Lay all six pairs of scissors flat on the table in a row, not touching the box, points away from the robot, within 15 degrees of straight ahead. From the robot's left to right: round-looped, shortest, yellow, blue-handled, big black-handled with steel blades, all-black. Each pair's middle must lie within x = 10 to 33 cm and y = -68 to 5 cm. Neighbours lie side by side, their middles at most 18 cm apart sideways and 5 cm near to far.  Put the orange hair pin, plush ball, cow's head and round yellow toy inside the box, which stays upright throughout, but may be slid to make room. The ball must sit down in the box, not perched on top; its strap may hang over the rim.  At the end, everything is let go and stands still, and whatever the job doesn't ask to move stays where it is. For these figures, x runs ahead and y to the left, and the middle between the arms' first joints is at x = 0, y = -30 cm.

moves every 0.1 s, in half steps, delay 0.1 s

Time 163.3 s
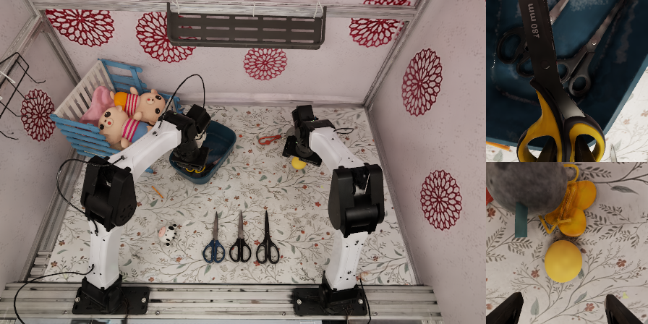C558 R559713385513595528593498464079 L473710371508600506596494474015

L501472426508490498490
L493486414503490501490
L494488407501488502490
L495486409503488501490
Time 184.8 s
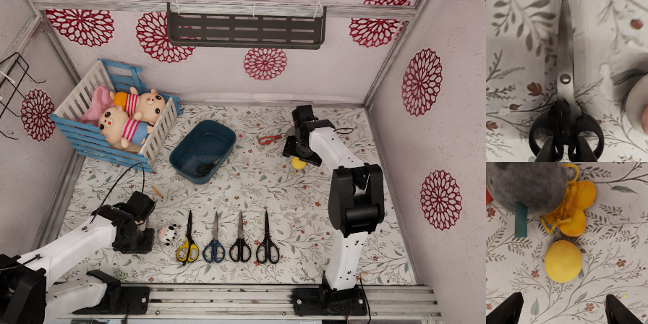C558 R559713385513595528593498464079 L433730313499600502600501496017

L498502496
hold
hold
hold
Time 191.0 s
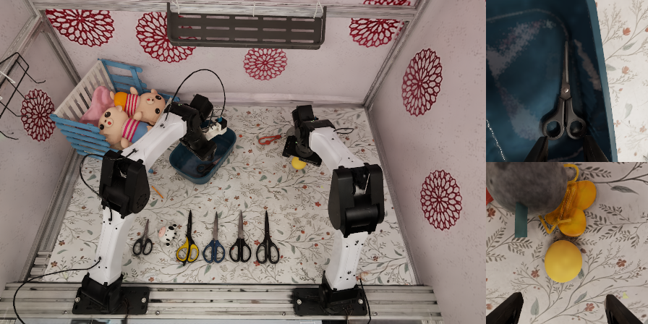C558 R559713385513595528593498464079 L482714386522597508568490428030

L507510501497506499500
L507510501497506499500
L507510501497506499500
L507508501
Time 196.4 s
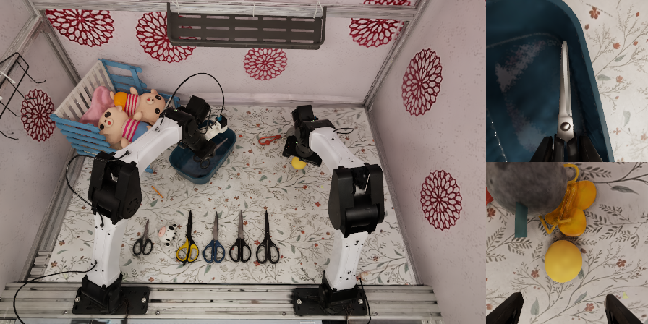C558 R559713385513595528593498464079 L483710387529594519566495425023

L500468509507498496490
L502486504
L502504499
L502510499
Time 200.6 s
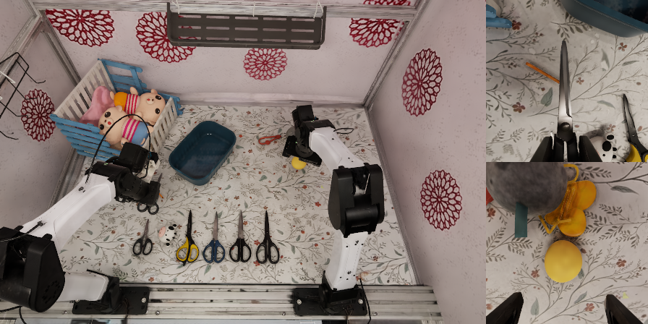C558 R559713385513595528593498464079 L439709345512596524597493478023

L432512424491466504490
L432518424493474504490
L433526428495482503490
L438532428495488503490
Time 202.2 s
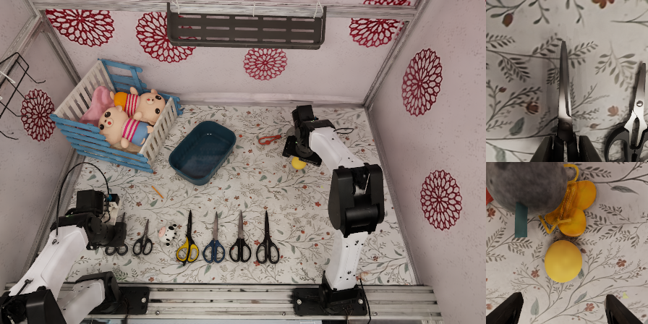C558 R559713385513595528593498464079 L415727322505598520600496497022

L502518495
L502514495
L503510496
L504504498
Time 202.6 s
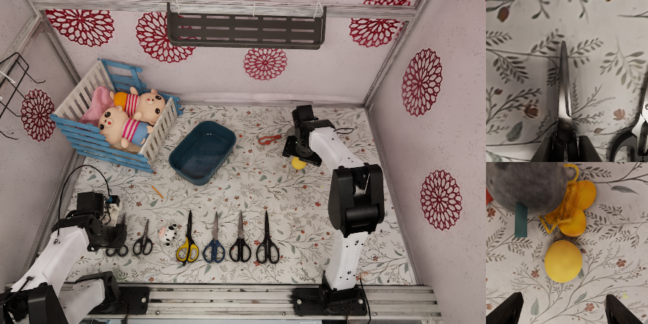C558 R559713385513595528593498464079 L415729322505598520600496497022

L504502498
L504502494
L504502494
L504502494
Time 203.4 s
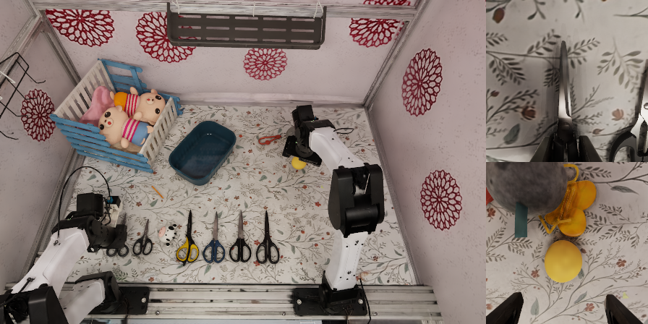C558 R559713385513595528593498464079 L415729321506598521600495495022

hold
L499502498500500500515
L499500498500500500515
L499500498500500500513
hold
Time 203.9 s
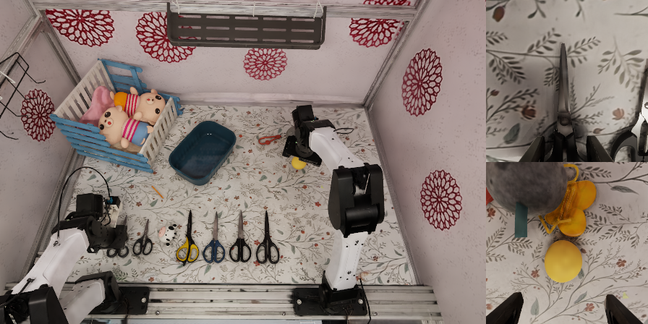C558 R559713385513595528593498464079 L415729321506597522600495495036

hold
hold
R499514503505500497500 L500480500
R500528504511500495500 L501458502
R502550508518500491500 L500446504501512502500
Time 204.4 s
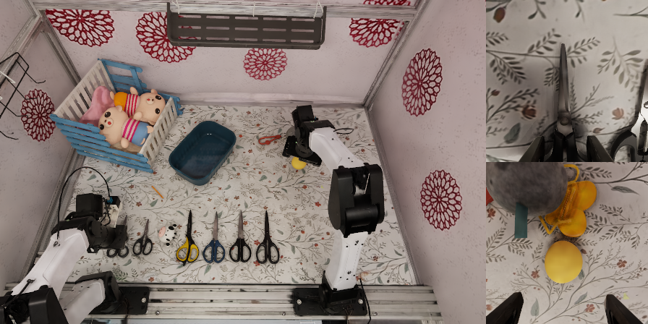C558 R559715385513595528593498464079 L415728320506598520600495495036

R502556517528500489500 L500442509502524504500
R500544531530500492500 L505450506498538505505
R500528545527500496500 L510456502494546505505
R502516555523500497500 L519464502495552507506
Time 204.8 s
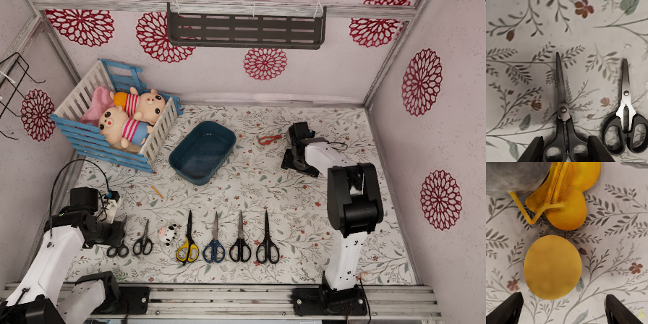C558 R560726384516593534593497464079 L416720322507598521598497482041

R505528547514500497500 L525472501495556507500
R505532529507500496500 L530478501495558507500
R504522518 L530482503496558506500
R503506514 L533482508497558508505
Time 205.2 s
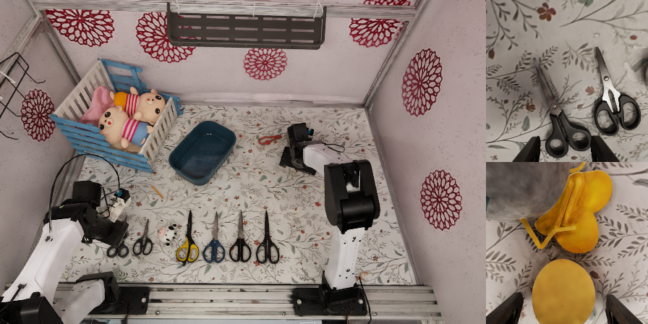C558 R559729388516591538593499463079 L419718321508598515590499456044

R504502512 L536482509499558507505
R504504507 L538482510499558507506
R504506504 L537484511499556507500
R504506503 L538484508499554507505
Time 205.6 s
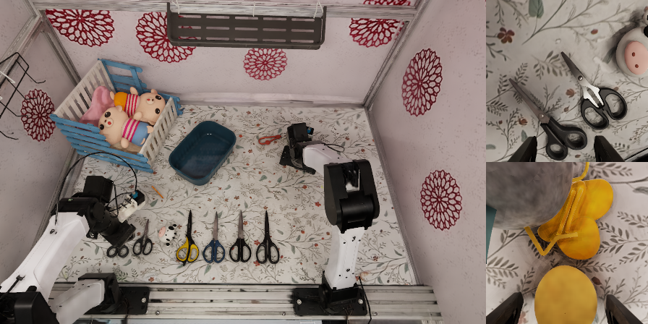C558 R560728390517590541593499464079 L425717320510599511573500432051

R502508499 L536484509497554508500
R501504497 L536484509500554509500
L535484512498554510500
L536486509498554510505
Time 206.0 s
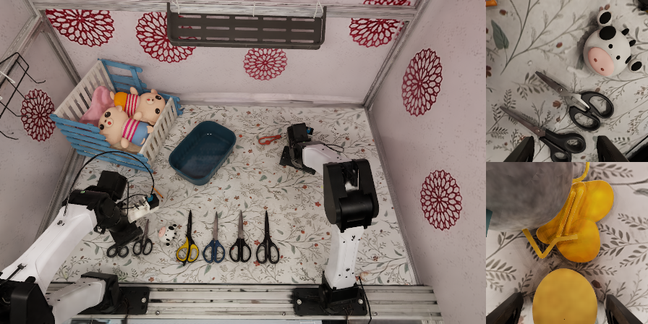C558 R560729390517590541593498464079 L431716320510599507552501414054

L534486510498554510505
L535486507500554509506
L533486508500556509500
L535486507498556510500
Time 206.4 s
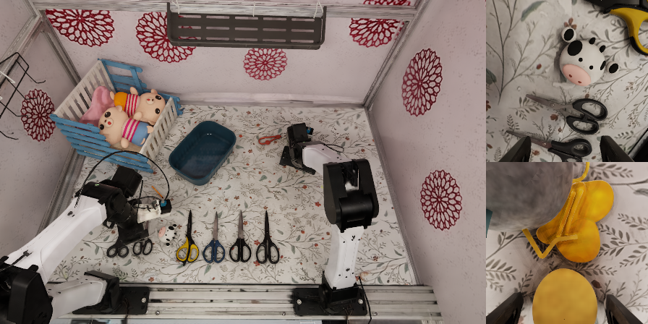C558 R560729390517590541593498464079 L436715320508600503527501404062

L536486509499556512500
L533486508498552510505
L528488506500548509505
L522490505499540507500
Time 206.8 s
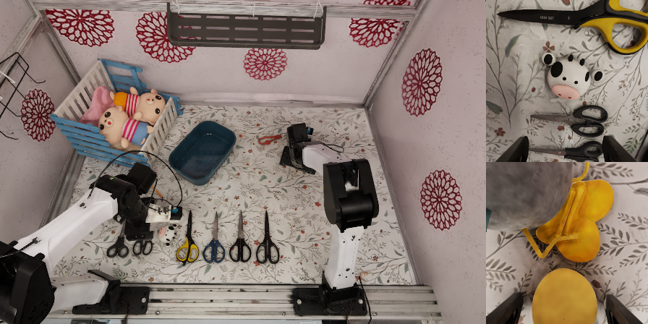C558 R560729390518590540593498464079 L441713320505600501500501400067

L520490504499534507500
L518490505499530507500
L518490505499530507500
L514492502499524507500
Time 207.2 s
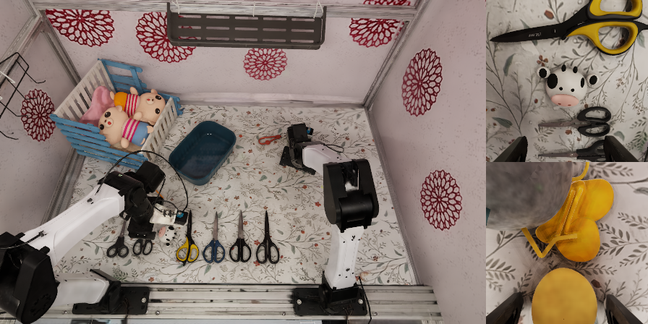C558 R560729390518590540593498464079 L444713321503600500484500401067

L513492503499520507500
L510492502498518505500
L508492503498514505500
L505494502498510505500
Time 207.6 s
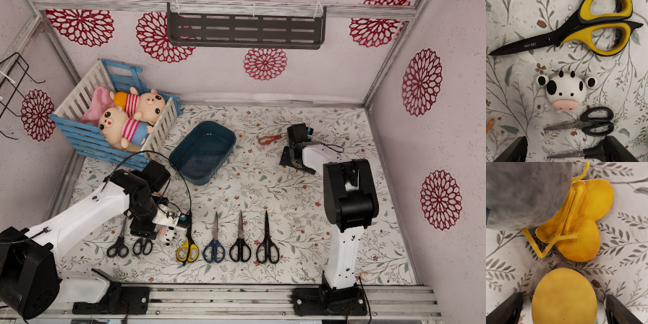C558 R560729390518590540593498464079 L445713321502600499476499403067

L503494501500506504500
L501494502
L501494502
L503494501
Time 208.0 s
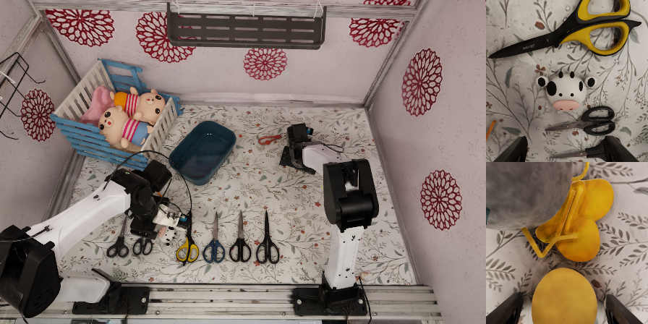C558 R560729390518590540593498464079 L445713321501600499474499403067

L503494501
hold
hold
hold
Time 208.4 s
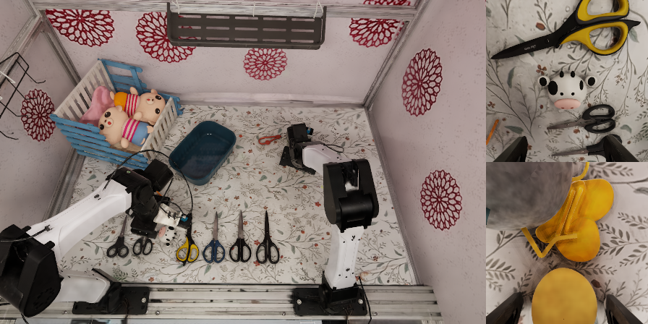C558 R560729390518590540593498464079 L445712321500600499473499404067

hold
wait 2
R500500500500500500495
R500500500500500500495
R500500500500500500494
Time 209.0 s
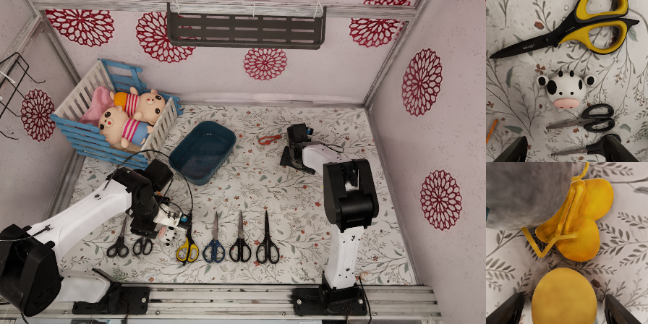C558 R560729390518590540593498464074 L445712321500600499473499404067

R500500500500500500494
R500500500500500500494
R500500500500500500494
R498500501500500500494
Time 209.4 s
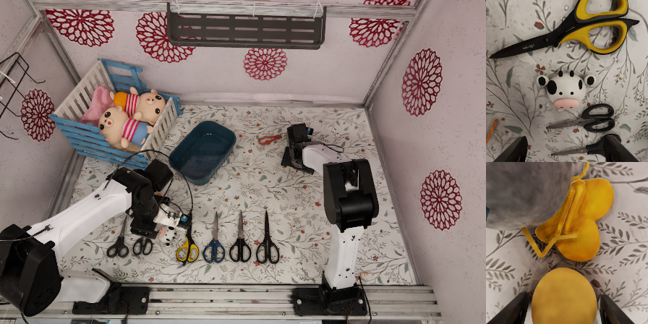C558 R560729390518590540593498464066 L445712321500600499473499404067

R500500500500500500494
R500500500500500500494
R501500502500500500494
R500500500500500500494
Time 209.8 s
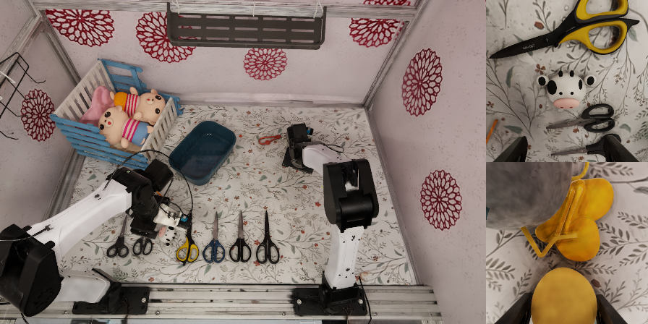C558 R560729390518590540593498464057 L445712321500600499473499404067

R500500500500500500494
R498500501500500500494
R498500501500500500494
R500500500500500500494
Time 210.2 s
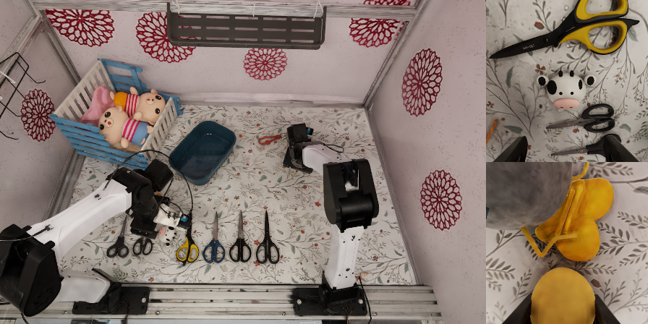C558 R560729390518590540593498464049 L445712321500600499473499404067

R501500502500500500494
R501500502500500500494
R501500502500500500494
R500500500500500500494
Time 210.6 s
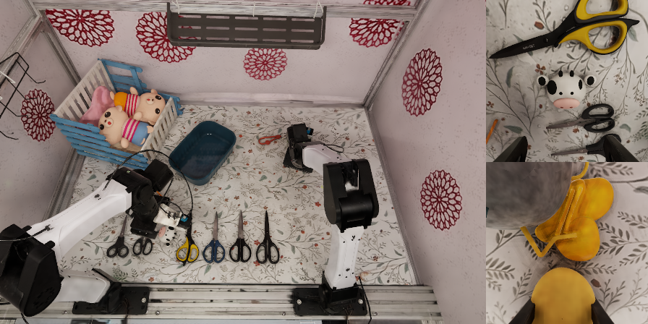C558 R560729390518590540593498464043 L445712321500600499473499404067

R498498501500500500495
R498500501500500500495
R498480501500500500507
R499460503
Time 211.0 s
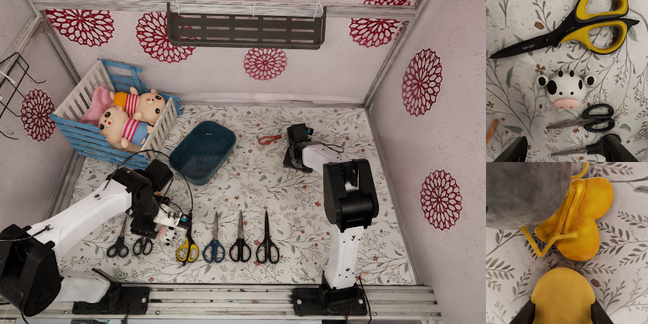C558 R560730389518590540593498464043 L445712321500600499473499404067

R491428504
R484400508
R479390508505500502500
R476398505505500502500
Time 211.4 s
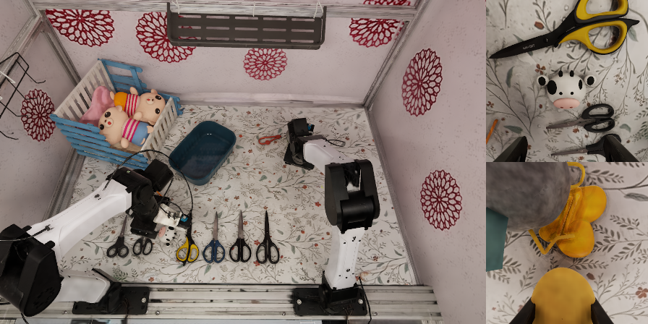C558 R559720391518590539593497464043 L445712321500600499473499404067

R480434496
R488466493
R496484491
R496484497
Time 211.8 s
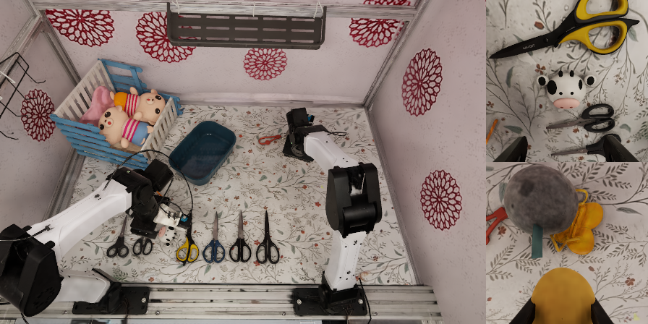C558 R557714390517591538593497465043 L445712321500600499473499404067

R495480503
R496480504506502499500
R494480505506502499500
R496480506506502499500
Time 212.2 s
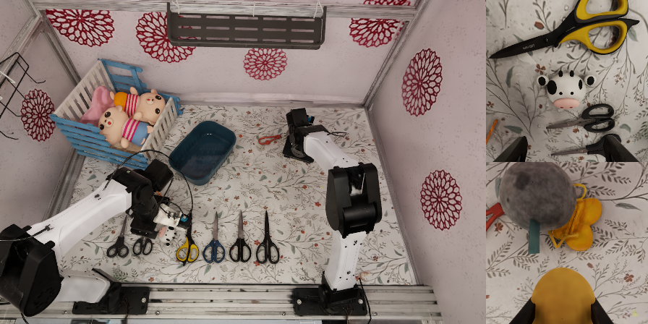C558 R557714390518591538593497464043 L445712321500600499473499404067

R498484505
R503490505
R502498504
hold
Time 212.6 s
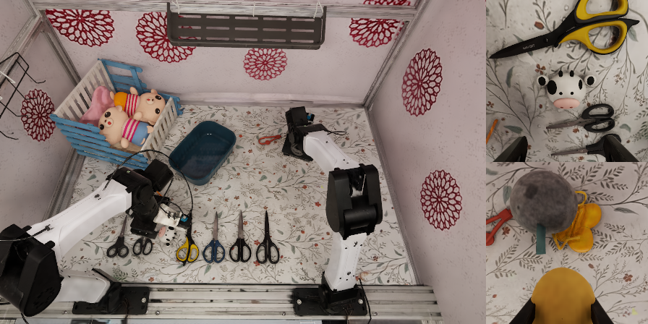C558 R557712390518590540593498463043 L445712321500600499473499404067

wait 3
R486500498501492502500
R470496499501486502500
R443488497502474504500
R418482496504462504500
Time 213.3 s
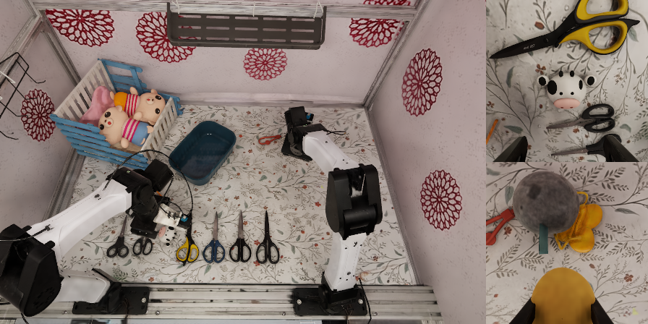C558 R554712390517590540594497466043 L445712321500600499473499404067

R425480497504464504500
R421476499505462506500
R420476500505460506500
R425478501505462506500
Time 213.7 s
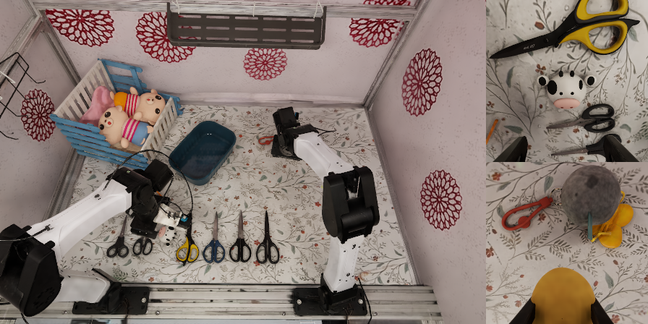C558 R543709389509590543598498482043 L445712321500600499473499404067

R414474502505458506500
R408472503506456508500
R417474503506460508500
R411480497505458506500
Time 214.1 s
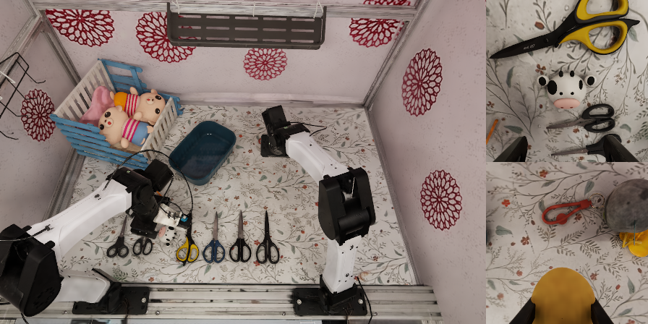C558 R531705390499588547600501500043 L445712321500600499473499404067

R411486495504456507500
R419490498503458505500
R411494497503456505500
R409504496502454504500
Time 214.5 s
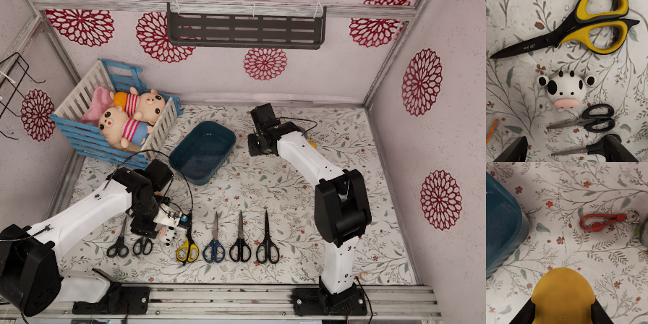C558 R519700389489586549598503518043 L445712321500600499473499404067

R417516494499458503500
R410526493497456504500
R408530494497454504500
R416528497497460504500
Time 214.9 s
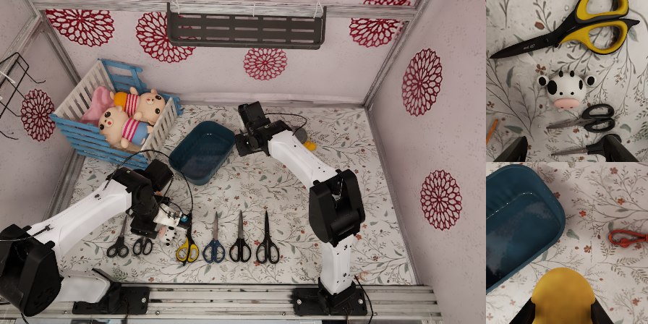C558 R507699389479585548593503536043 L445712321500600499473499404067

R410526493499456503500
R405526493500454504500
R416526492499458503500
R410530489497456504500
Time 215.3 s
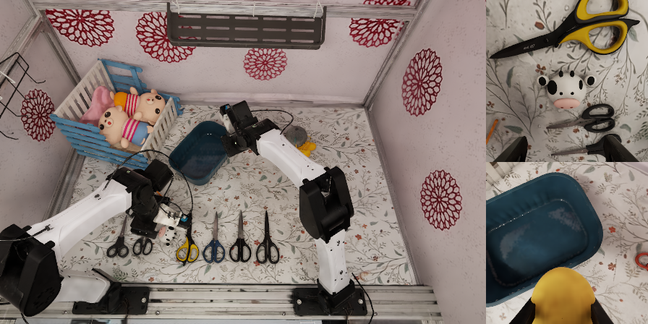C558 R495699389469584545585503552043 L445712321500600499473499404067

R407530488497454504500
R416532488496458502500
R414536484496454502500
R411542482496450500500
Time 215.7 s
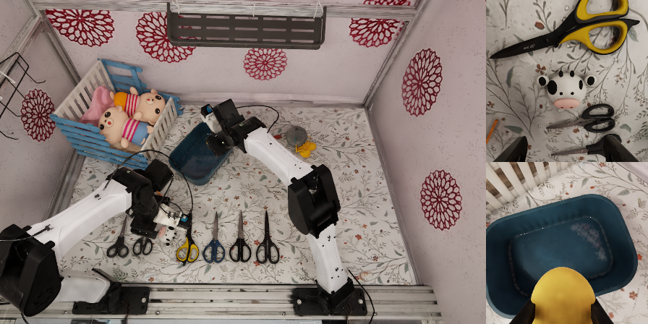C558 R482698389460582541575503566043 L445712321500600499473499404067

R425542483496456500500
R428562484493462499500
R432582484490468498500
R449576487491476500500
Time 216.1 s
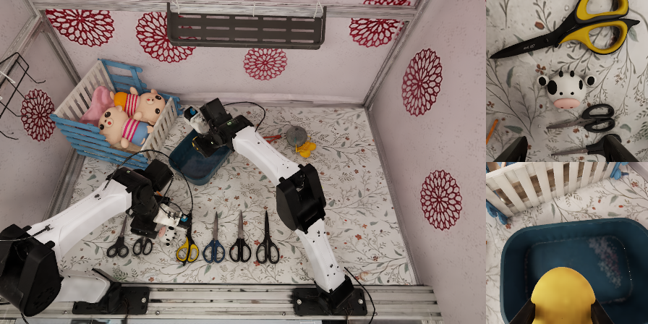C558 R471700389453581535563502578043 L445712321500600499473499404067

R459592489490482498500
R467598492490486498500
R470592499493490499500
R470594502494490501500
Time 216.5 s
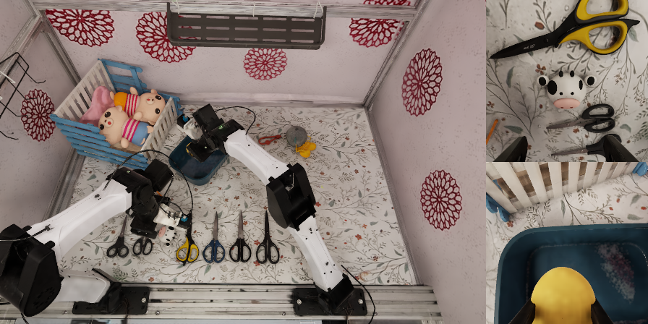C558 R467711388454583531560503580043 L445712321500600499473499404067

R470582502496492502500
R472560503498492505500
R474558502497492504500
R479558502497494504500
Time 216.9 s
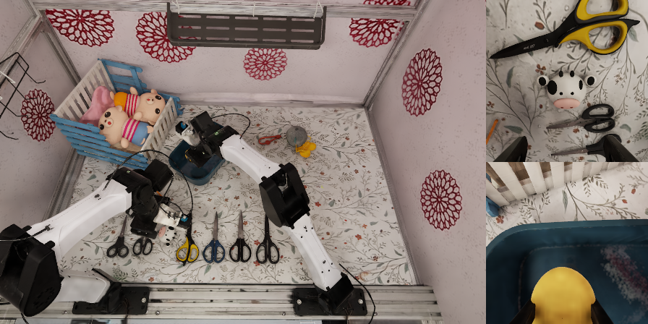C558 R465717389454583530559503581043 L445712321500600499473499404067

R479562502497494504500
R481556498496494502500
R483554497495494503500
R485554496495494503500
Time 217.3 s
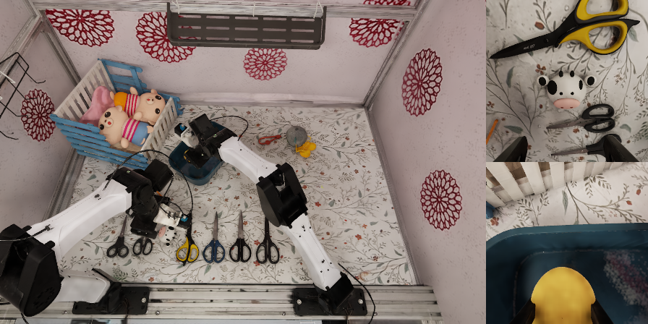C558 R464720390453583530559503581043 L445712321500600499473499404067

R483552497496494502500
R483552497496494502500
R483550497496494502500
R485546496496494502500
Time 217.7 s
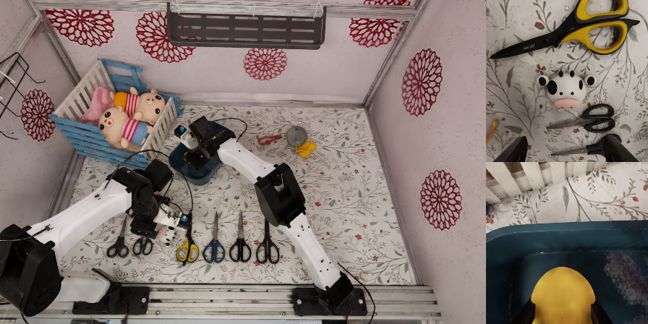C558 R463723390454583530558503581043 L445712321500600499473499404067

R486540498497494504500
R487534497497496504500
R487534497497496504500
R491536495496496502500
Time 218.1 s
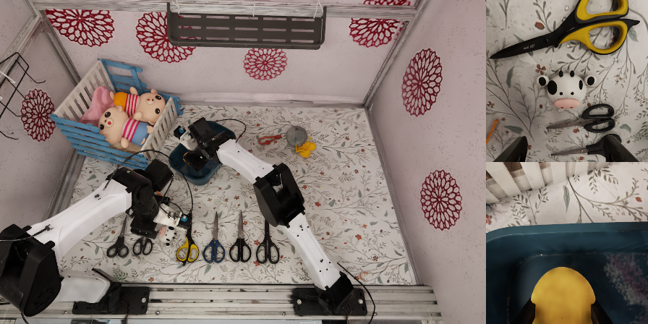C558 R462724390453583530558503581043 L445712321500600499473499404067

R491536495495494503500
R494536492494496501500
R496528491494496501500
R497510495
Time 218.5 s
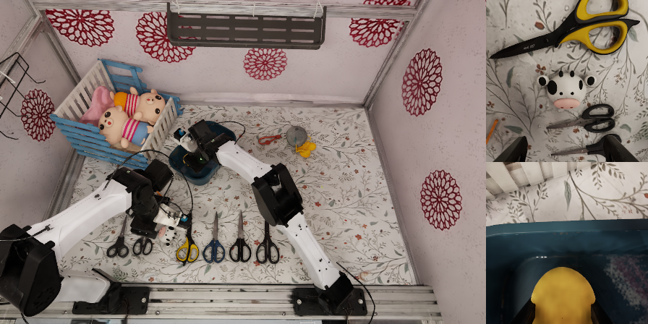C558 R462729390453583528558505582043 L445712321500600499473499404067

R496498497
hold
hold
hold
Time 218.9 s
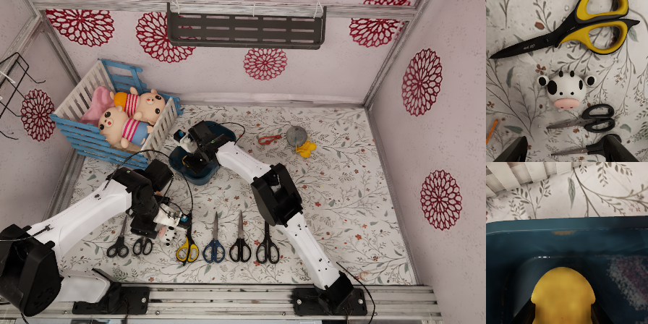C558 R461728390451583527557506582043 L445712321500600499473499404067

hold
R502500499502500499524
R502500499502500499524
R502500499502500499515
